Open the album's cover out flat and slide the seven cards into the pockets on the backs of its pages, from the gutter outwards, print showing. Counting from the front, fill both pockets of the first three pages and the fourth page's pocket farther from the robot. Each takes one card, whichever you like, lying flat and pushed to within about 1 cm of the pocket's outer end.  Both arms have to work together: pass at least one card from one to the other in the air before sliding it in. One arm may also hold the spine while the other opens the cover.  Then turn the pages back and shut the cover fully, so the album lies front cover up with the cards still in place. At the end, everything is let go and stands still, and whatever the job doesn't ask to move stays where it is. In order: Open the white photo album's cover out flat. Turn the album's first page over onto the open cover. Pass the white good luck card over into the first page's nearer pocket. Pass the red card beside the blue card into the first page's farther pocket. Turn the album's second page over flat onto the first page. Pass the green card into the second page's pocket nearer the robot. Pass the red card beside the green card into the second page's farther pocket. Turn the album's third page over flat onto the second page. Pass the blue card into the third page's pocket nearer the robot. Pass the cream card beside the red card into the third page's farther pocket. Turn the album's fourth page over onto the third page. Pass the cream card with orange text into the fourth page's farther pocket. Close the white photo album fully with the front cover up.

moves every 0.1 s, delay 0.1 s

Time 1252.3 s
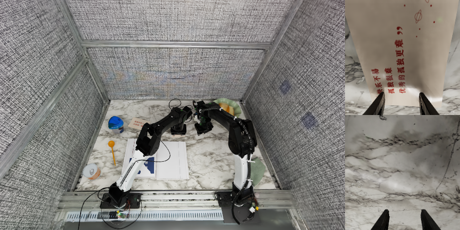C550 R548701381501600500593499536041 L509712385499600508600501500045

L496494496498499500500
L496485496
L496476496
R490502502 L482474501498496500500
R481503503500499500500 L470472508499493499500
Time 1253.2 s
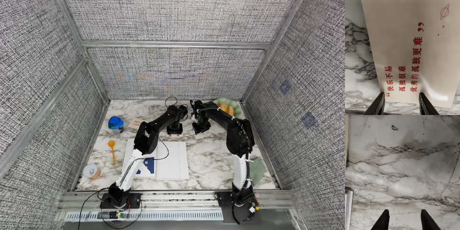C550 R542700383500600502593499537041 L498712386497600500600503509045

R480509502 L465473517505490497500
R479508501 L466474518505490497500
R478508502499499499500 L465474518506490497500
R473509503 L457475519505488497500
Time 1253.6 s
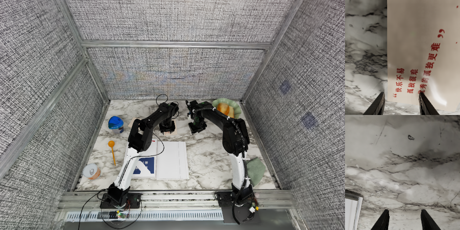C550 R537701384500600502592500539041 L488712389498600498598503518045

R478509501499498499500 L463475517505490498500
R479509501 L461476518505489498500
R479509502498499499500 L461476517505489498500
R475509504 L456477518505488499500
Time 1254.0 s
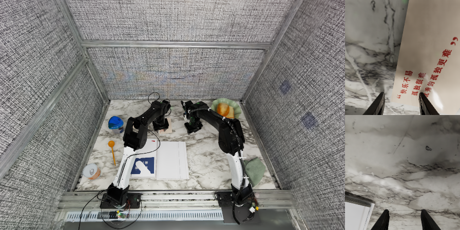C550 R531702384499600502591500540041 L478712393498600498596502528045

R480509501 L463477515505490499500
R480510499498498499500 L460478515505490499500
R480510499498498499500 L459479515504489499500
R477510502 L456479515504489500500
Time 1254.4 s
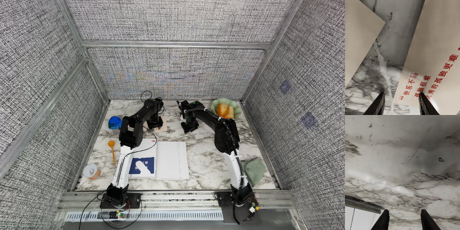C550 R526703386499600502591500542041 L468712397499600497593502537045

R479510500 L461479514504490500500
R482510499 L465480513504491500500
R485510498498499498500 L472480512504493500500
R485509499 L474481512504494500500
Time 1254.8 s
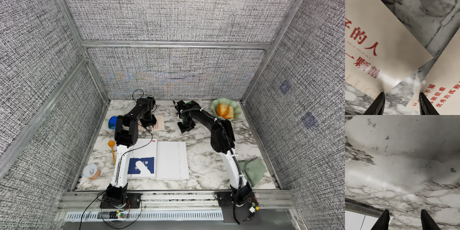C550 R520704387499600502590500543041 L457712400500600498589501546045

R486510498 L477483510503494500500
R488510497 L477486508502494501500
R490510497 L479486507502495501500
R491509498 L482486506502496501500
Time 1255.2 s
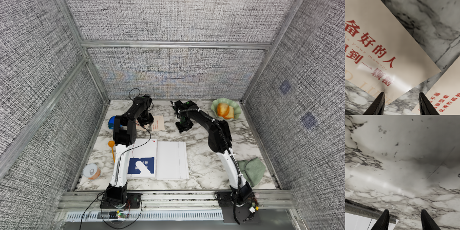C550 R517704387499600502590500544041 L453711402500600498587501549045

R491509499 L483484506503496501500
R490509499498499499500 L482484507503496500500
R490510498 L481484507503495500500
R492510497 L484484506503496501500
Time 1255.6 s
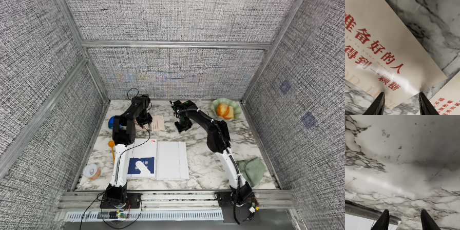C550 R516704388499600502590501543041 L450711403500600498586501552045

R494509496 L487485505503497501500
R494509496 L491485504503498501500
R494509497 L492485504503498501500
R494509498 L492484504503498501500
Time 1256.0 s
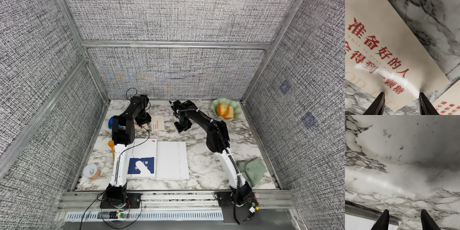C550 R516705388499600501590500544041 L449711403500600498585501553045

R495508498 L491484504503498501500
R498505498 L492485504503498500500
L493488502
L495490501
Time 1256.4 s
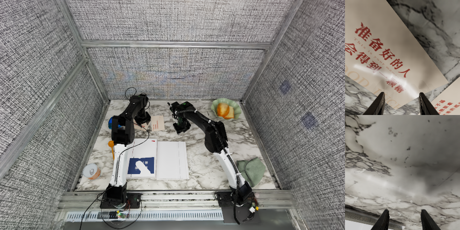C550 R514707387500600500590500544041 L447710404500600498584501554045

L499490502
L501491501
L501491502
L501491502
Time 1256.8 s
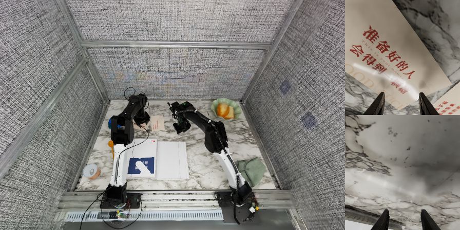C550 R514707387500600500590500544041 L446710404500600498584501554045

L501494501
L501498500
hold
L501502500
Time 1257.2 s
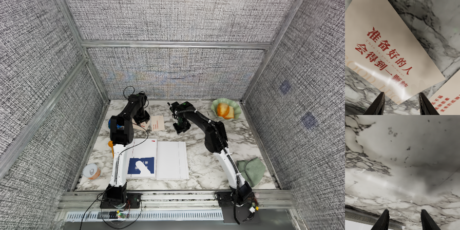C550 R514707387500600500590500544041 L446707404500600500584500554045

L501502500
L501502500
L501502500
L501502500
L500502500
L500502500
L500502500
L501502500
hold
R499498501
R511496499 L512502498500507501500
R522494497501502500500 L525501496501513501500
R531491495 L536501494501519501500
R532483502504502502500 L543501492501522501500
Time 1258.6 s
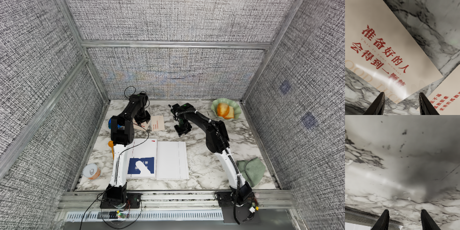C550 R518709383503600496590499543041 L449707404500600501586500551045

R531480506505502503500 L543499492502523501500
R530483505505501503500 L539499493502523501500
R531487501504501502500 L536498493502523501500
R531488499503500502500 L536497494502523501500
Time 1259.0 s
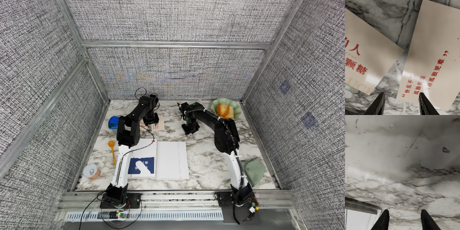C550 R529706383502600497592500539041 L464708401500600501595500530045

R531487500503500502500 L525501497502517501500
R530487501503500502500 L513504500502511500500
R521489502503499501500 L503505502502505500500
R518490501503499501500 L498509503501503501500
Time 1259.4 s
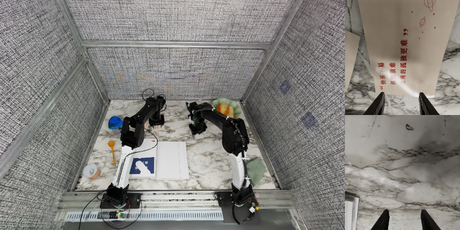C550 R542703381501600498594500535041 L472708400500600503599500514045

R515492501502498501500 L497510501
R517492499 L498510501
R516491501502499501500 L498511500
R510492501 L498513500
